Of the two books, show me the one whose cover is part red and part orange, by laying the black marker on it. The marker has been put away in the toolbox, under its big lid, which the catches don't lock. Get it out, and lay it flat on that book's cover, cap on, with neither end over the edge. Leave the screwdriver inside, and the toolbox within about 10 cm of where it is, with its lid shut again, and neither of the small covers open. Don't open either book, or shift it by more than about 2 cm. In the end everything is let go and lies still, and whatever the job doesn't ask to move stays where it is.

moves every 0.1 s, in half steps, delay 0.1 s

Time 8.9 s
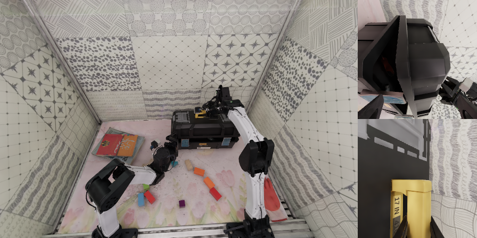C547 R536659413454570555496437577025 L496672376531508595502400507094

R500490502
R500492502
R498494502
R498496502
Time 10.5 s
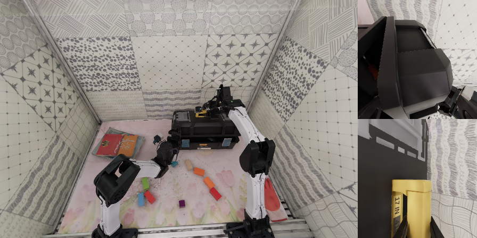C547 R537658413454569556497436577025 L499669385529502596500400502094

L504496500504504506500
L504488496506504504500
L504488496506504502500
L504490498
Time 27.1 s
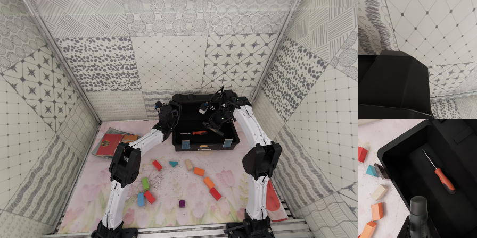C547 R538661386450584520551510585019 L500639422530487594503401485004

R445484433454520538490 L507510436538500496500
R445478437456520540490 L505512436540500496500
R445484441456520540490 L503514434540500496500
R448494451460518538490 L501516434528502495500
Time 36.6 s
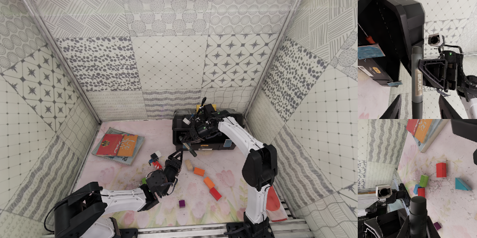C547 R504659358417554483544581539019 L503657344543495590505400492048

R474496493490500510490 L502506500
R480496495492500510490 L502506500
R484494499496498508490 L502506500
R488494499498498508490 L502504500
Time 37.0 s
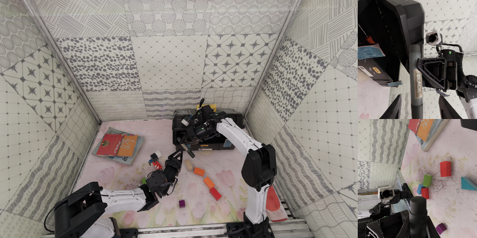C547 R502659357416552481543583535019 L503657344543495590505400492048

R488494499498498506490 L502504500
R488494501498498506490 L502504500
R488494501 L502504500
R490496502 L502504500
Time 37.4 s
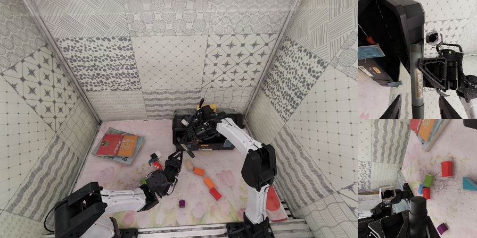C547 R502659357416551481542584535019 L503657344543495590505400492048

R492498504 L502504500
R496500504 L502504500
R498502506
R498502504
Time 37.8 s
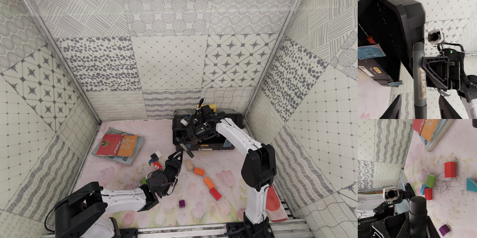C547 R501658357415549480540585535019 L503657344543495590506400492048

R500502504
hold
hold
hold
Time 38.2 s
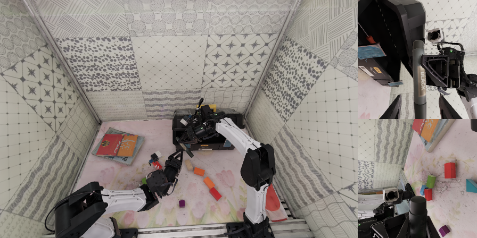C547 R500658357415549480540585535019 L503657344543495590506400492048

hold
R494502490
R487502481502500500490
R487502481
R489498477
R491484482508502502490
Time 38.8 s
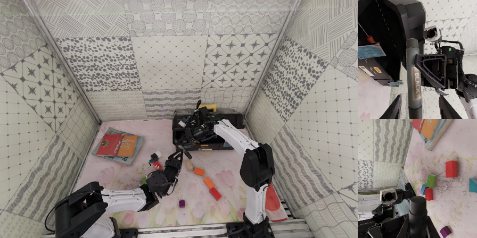C547 R498661355415549478540585533019 L503657344543495590506400492048

R493480482510504502490
R497480484510504502490
R497480486510504500490
R497484488508504500490
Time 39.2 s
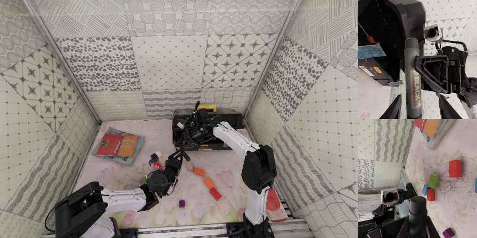C547 R496660353415547478539586534019 L503657344543495590506400492048

R495486486508502500490
R495488484508502498490
R501488488508504498490
R504486492508504498490
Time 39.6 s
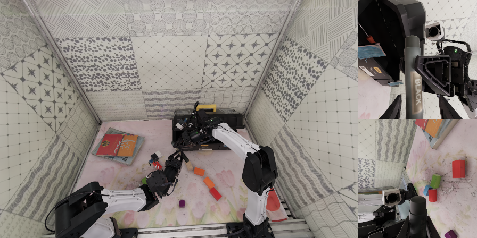C547 R494660351414547478538586534019 L503657344543495590506400492048

R508486496508504498490
R508486496508504498490
R508488496508504498490
R508488496508504498490
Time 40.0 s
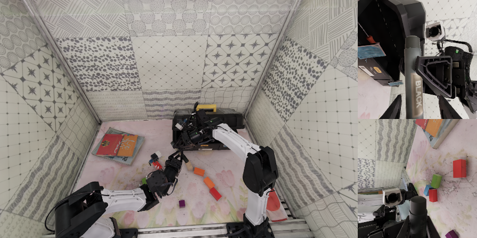C547 R494660351414547478539586534019 L503657344543495590506400492048

R506488498508502498490 L500500500500500500460
R502492500 L500500500500500500460
L500500500500500500474
R500504502 L500500500500500502482
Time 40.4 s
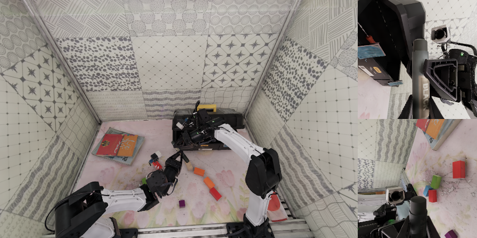C547 R495658350414548481539585536019 L503657343543495590506400492019

R500504502 L500500500500500502482
R500504502 L500500500500500502482
R500504502
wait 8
R500502502500500500522
R500502500500500500522
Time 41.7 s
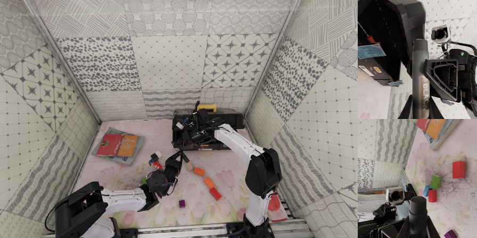C547 R495658350414548481539584537020 L503658343543496590506400492019

R500502500498500500518
R498496498 L500490500
R498496496 L500486500502500492490
R498496496 L500486500502500492490
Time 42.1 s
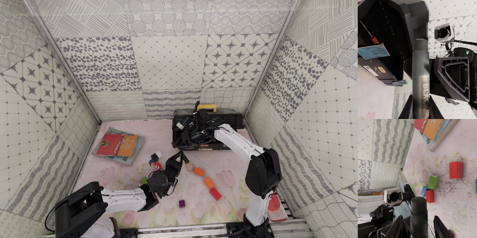C547 R495659351415550482541583537039 L503659344543498590509401493019

R498496496 L500486500502500492490
R498496496 L500486500502500492490
R514488501 L500488500502500494490
R530480505 L500490500
R549474516502502498500 L500494500
R563474527506506494500 L500496500
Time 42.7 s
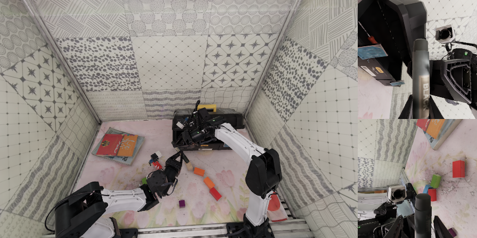C547 R496656351415549481539584538039 L503658343543496590508401492019

R566478541513514487500 L488502505494498502490
R562482549519520479500 L473508513490496506490
R561486557523524473500 L453518522479492513490
R563484563528528469500 L434536531471490523490
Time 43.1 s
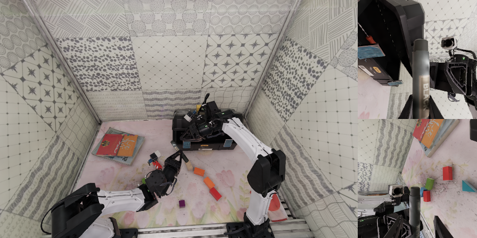C547 R505650357415552491545579541039 L501656344543496590506400493019

R563482565528528467500 L424554536464488530490
R563484565526528469500 L422564536458490534490
R554490553519524473500 L439566529460492532490
R553500555517524473500 L439570525458494532490
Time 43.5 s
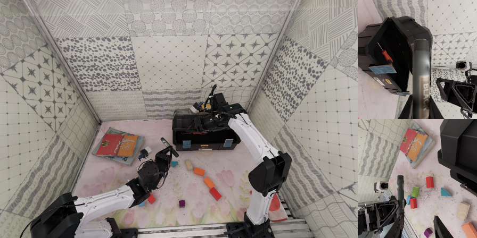C547 R512643366422561509558567546039 L489657350535510593513401506019

R555504559515526471500 L435570525456494532490
R551504557515524473500 L437564523460492530490
R555500561517526473500 L431558521460492530490
R559498561517526473500 L429558521459492530490
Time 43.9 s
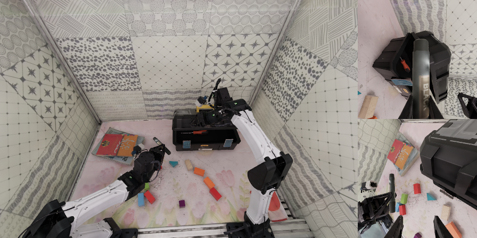C547 R518640373429567522568557546039 L479662355528528592523405522019

R555500559517524475500 L429554519461492528490
R557502563517526473500 L427554518460492530490
R561504567517528473500 L425562516456494532490
R555504563517526475500 L431564515459494530490
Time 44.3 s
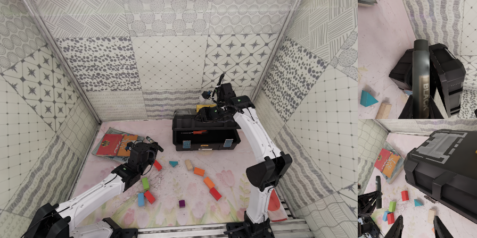C547 R524638381439571535577545544039 L468665360520543588529412537019

R561508569517526475500 L427566515458494532490
R565508573519528473500 L423566512456494532490
R559508571519526475500 L427560513459494530490
R561516573519528473500 L423556512459492530490
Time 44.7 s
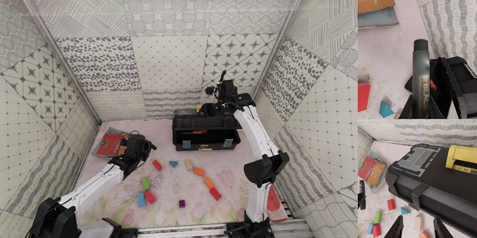C547 R530637389450573546585534539039 L457670365510558581535422552019

R560518579523528473500 L421558510456492532490
R556514577523526475500 L426556508459494530490
R554520577523526477500 L420558508457492530490
R552532575521526477500 L416558506455492530490
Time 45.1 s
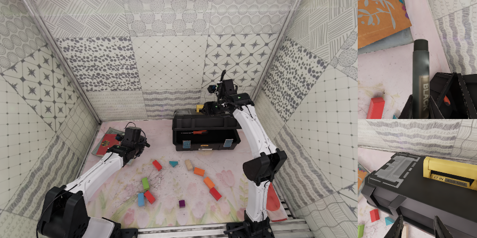C547 R536639396462574556592522534039 L447674370499570572540434564019

R547534566519524479500 L422554504457492528490
R543530560519522481500 L418556504457492530490
R539520556521522483500 L412556502454490532490
R536514548519520485500 L416552500457490530490
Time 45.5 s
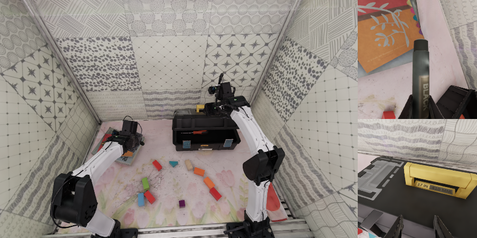C547 R540645403472574562595512528039 L437678375490579561542448574019

R530500536517516489500 L410552498454488532490
R525490527516512493500 L408552496452488532490
R519488521512510495500 L414550494455490530490
R517490517510508496500 L412552490453490530490
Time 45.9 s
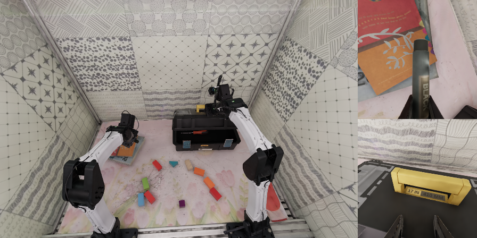C547 R541648406478572565597508525039 L426682381478585549542463583019

R517486515510508496500 L419550482453490530490
R517486513510508496500 L425544484457490528490
R515490511508508496500 L431542479459492524490
R514492505504506498500 L439538473463494522490
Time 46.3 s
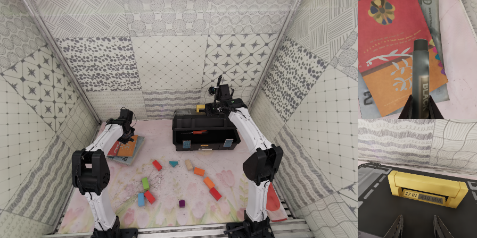C547 R542648407480571567597506523039 L417685385468587537541477589019

R510488502 L445534471465494520490
R506488498 L453532472467494518490
R502488498 L457532474469496517490
R500488496 L459532472469496515490
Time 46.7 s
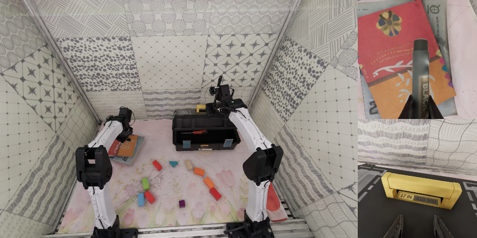C547 R544648408482571568598504521039 L412687386463588530539485591019

R498490496 L459532470469496515490
R498490498 L459530472471496515490
R498494498 L463530470471496515490
L469528468473496513490
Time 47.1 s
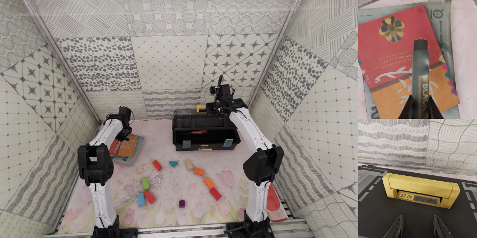C547 R544647408482570569598504521039 L409688387461588526539490592019

L473528469475498511490
L476526467477498511490
L475526469479498511490
L477526469480498509490
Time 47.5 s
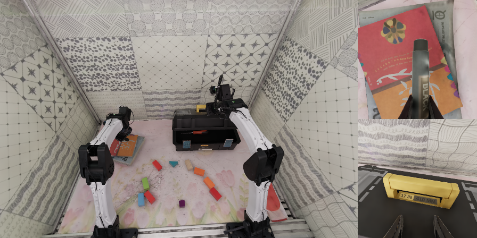C547 R544647408482570569598504521039 L408688387460588525538492592019

L477526469480498509490
L481526471480498507490
L487520477484498505490
L495510486490500504490
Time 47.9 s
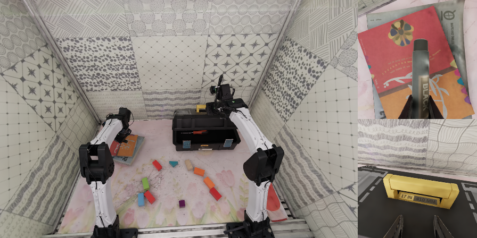C547 R544647408482570569598505521039 L406691384457588518538499593019

L498498496
L500494502
L502494504
L502494504
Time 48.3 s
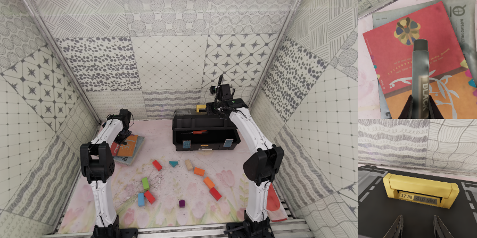C547 R544647408482570569598505521039 L405692382455588515538504593019

L502494504
L502494504
L502496504
L502496502
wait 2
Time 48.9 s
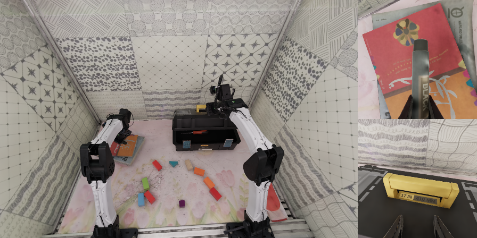C547 R544647408482570569598505521039 L405691383455588515538503593019

R502516490 L496518506
R505534480 L489536512
R506546464 L487548513
R504544460 L486558509
R500542462508500502500 L488562503
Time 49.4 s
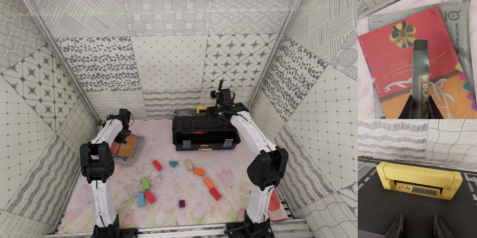C547 R545652402482572567598504521039 L404693384455588517538501593019

R500542464510500502500 L492558502
R495544470510500502500 L494552502
R493544472510500502500 L494550502
R491542482508500502500 L496542500
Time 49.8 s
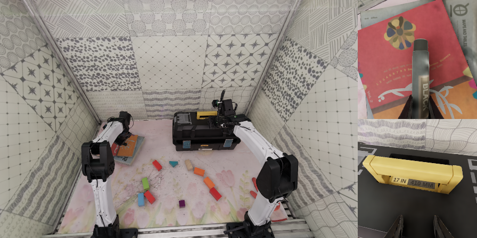C547 R547660394482572567598505521039 L403698385455588517538502593019

R493540486508500500500 L496536498
R492534494508500500500 L498528498
R494534494508500500500 L498526496
R494520500506500500500 L498526494
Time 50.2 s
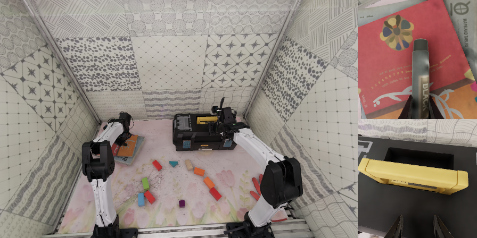C547 R547667390482572567598505521039 L402700385455588518538501593019

R494510502506500500500 L498526494
R494506504 L498524494
R496508502 L500516496
R496492498 L502508498500500498529
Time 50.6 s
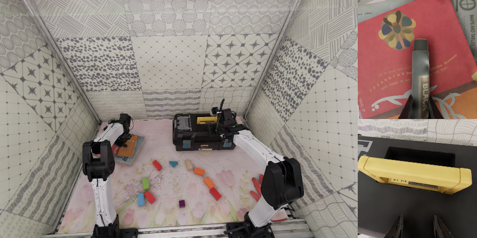C547 R547668390481570569598505521039 L402702385455588516538502593019

R496474496 L502506498500498498529
R501454478 L502504498500498498523
R508438460 L506504500
R517444435 L508490498
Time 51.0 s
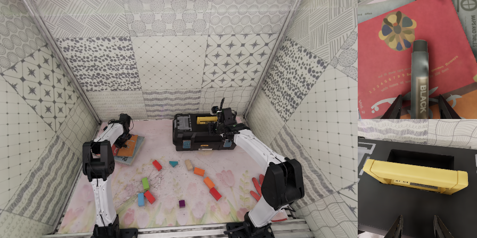C547 R547664389481570569598505521039 L401703385455588516537502593046

R522460419 L510474496
R520486423 L510466496
R522510421490500496500 L516440491
R520520423488500495500 L523414487
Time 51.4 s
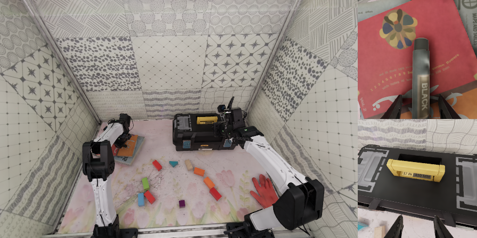C547 R550652379480565573598506521039 L402702384456588515537503593046

R517524437488500495500 L521414489
R510520460490500496500 L533404478
R503522484492500496500 L538400468506500502500
R500530494490500496500 L538394466508498502500
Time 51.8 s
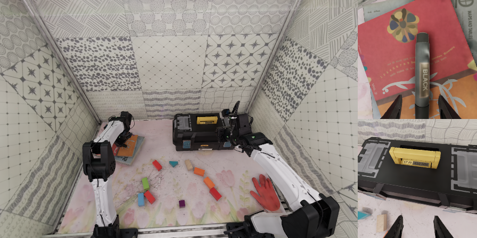C547 R552651370481566572598505521039 L406697382457589512538505592046

R500530496490500496500 L529402471510498502500
R500530496490500498500 L521414473508496502500
R500530496490500498500 L515426477508496504500
R498528498492500498500 L515430479508496504500
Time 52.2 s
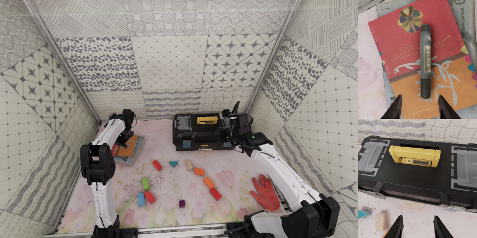C547 R552651370481567572598505521039 L411689378457589513538505592046

R498524500494500498500 L515430483508498504500
R498514500 L511430485510498504500
R500504500 L507430486510498504500
L507430486512498505500
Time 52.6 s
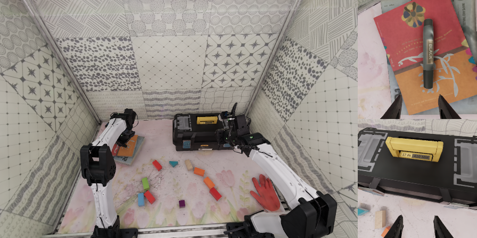C547 R552655369482570569598505521039 L413687376458590512538506592046

L509432488512498505500
L507434488512498505500
L504440492510498504500
L500444494510498506500
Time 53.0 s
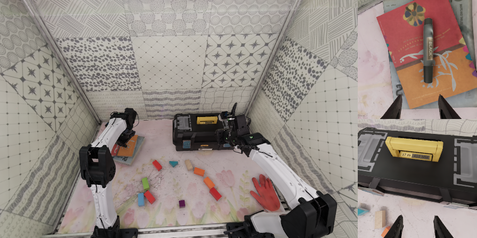C547 R552655369482570569598505521039 L415684375458590513538505592046

L498446496510498506500
L498448496510498506500
L496448496510498506500
L496448498510498506500
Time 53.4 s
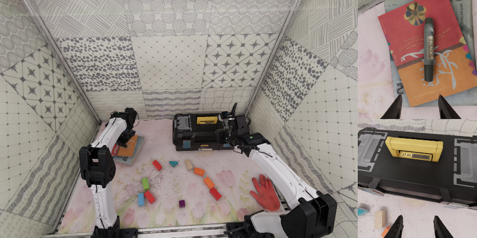C547 R552655369482570569598505521039 L415683375458590513538505592046

L496454498510498504500
L496468498508498504500
L496486496
hold
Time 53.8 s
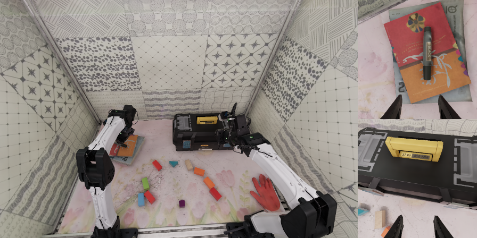C547 R552655369482570569598505521039 L415677375455588516537501593046

L502508500
L502508500
L502508502
L500508502
L500508500
L500508502
L500508500
L500508500
L500508500
L500508500
L500508500
L500506502
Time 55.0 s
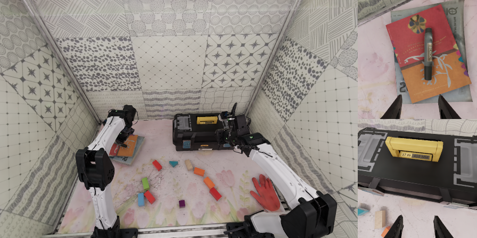C547 R552655369482570569598505521039 L414676374455588516537502593046

L500506502
L500504502
L502504502
L502504502
L500504500
hold
